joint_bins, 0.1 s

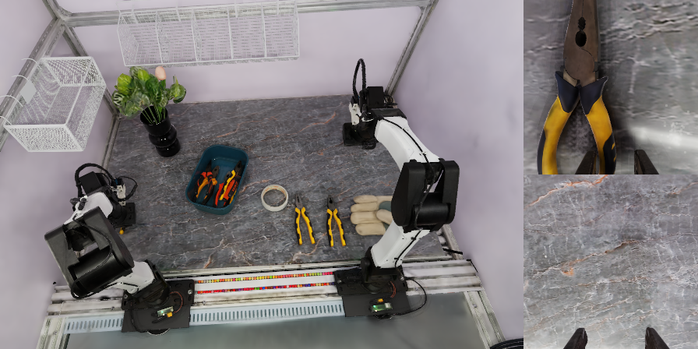R joints -1 96 77 -42 -1 -1, 418 -311 138, 48 0 -88, 0 -100 0, 40. L joints 30 80 38 -31 -1 23, 229 436 23, 23 16 -96, 13 -98 -13, 24. Camera -178 8 898, 53 -2 -85, -6 -100 -1

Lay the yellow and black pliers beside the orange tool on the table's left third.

128 128 128 128 128 128 116 128 124 139 109 132 127 71
